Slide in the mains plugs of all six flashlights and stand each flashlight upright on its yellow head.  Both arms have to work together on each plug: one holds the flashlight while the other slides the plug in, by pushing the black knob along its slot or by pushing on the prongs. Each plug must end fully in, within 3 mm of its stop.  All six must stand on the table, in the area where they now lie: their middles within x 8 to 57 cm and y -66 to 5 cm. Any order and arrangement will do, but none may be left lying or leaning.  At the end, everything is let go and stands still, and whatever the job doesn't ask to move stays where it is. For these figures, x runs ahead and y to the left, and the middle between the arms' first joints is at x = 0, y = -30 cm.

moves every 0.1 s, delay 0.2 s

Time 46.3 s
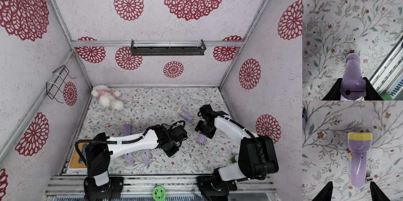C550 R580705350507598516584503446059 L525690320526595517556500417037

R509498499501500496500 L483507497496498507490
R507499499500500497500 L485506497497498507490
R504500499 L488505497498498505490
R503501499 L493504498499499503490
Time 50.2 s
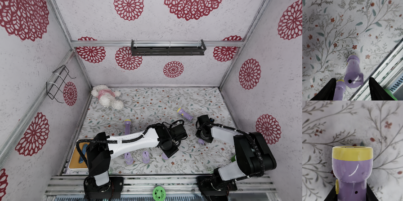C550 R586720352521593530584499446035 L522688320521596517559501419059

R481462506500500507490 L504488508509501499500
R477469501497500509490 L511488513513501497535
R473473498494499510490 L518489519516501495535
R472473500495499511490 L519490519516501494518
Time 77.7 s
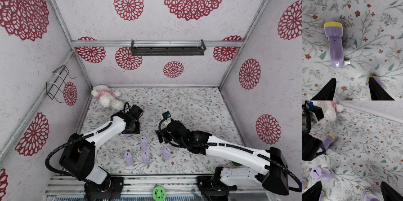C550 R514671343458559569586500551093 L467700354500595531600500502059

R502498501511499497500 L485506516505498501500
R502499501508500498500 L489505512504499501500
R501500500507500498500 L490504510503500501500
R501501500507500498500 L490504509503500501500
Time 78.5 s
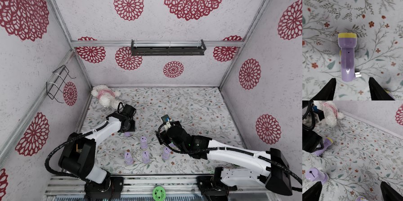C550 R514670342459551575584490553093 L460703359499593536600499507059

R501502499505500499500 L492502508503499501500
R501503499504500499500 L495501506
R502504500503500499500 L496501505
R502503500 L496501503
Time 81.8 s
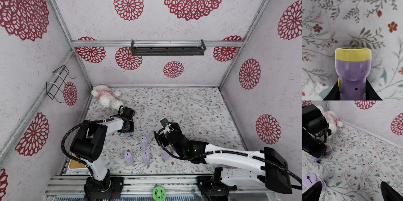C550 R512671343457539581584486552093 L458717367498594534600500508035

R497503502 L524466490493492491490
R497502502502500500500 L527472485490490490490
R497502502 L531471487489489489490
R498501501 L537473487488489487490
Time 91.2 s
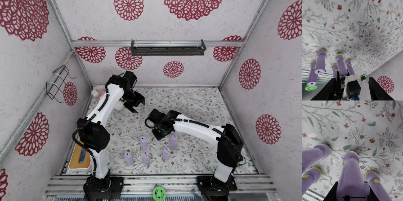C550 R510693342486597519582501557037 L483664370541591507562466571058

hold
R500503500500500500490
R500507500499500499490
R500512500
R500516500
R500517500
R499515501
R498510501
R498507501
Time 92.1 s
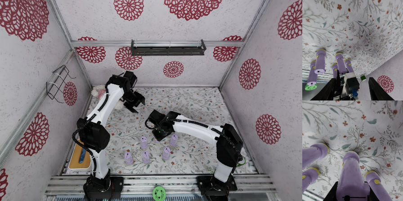C550 R511696342487598518582500557037 L483664370542591507562466571058

R499507501499500500523
R499507501499500500523
R499507500499500500521
R500507500
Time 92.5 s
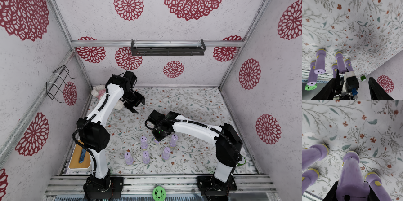C550 R510696342486597518583501556058 L483664370542591507562466571058

R501506499
R501504499
hold
hold
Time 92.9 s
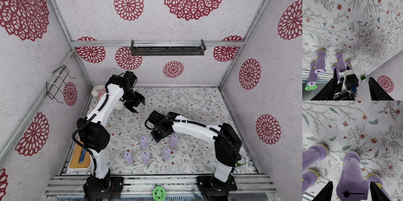C550 R510698342487598518583501556058 L483664370542591507562466571058

R500499499
R502480498
R503461496
R503442495
R504431494
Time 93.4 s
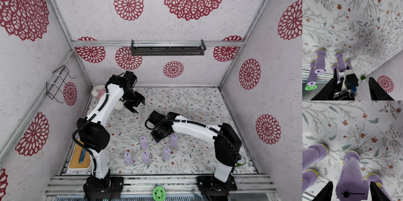C550 R510697342487598517583501556058 L483664370542591507562466571058

R508449491
R511470490
R512486489498500497500
R507489493
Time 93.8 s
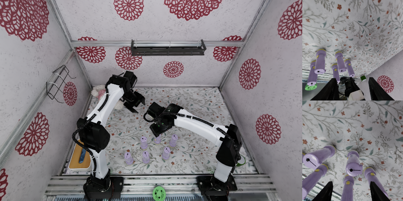C550 R509681342486597518583502556058 L483664370542591507562466571058

R503488495
R501487497
R500488498
R500489499
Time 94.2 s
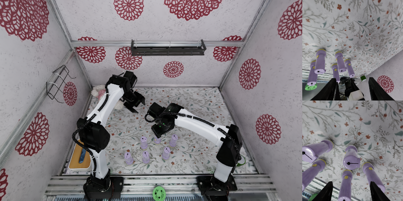C550 R511681341489598516583500556059 L483664370542591507562466571058

R500492499
R500495500
hold
hold
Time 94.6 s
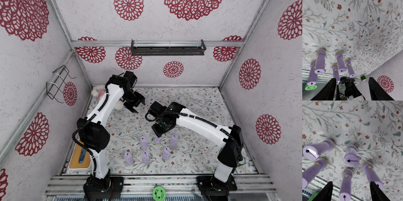C550 R511678340487598517583501556059 L483664370542591507562466571058

hold
hold
hold
hold
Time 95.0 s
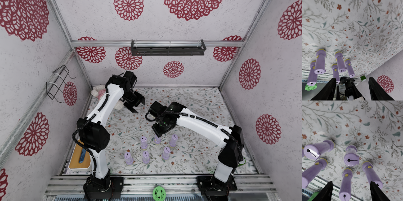C550 R511678340487598517583501556059 L483664370542591507562466571058

hold
hold
hold
hold
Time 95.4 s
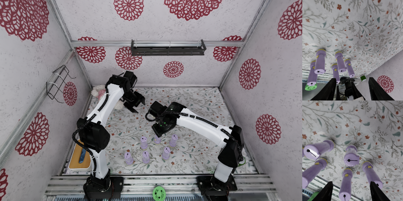C550 R511678340487598517583501556059 L483664370542591507562466571058

hold
hold
hold
hold
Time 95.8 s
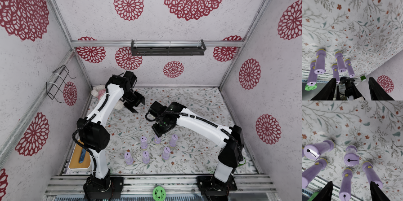C550 R511678340487598517583501556059 L483664370542591507562466571058

done
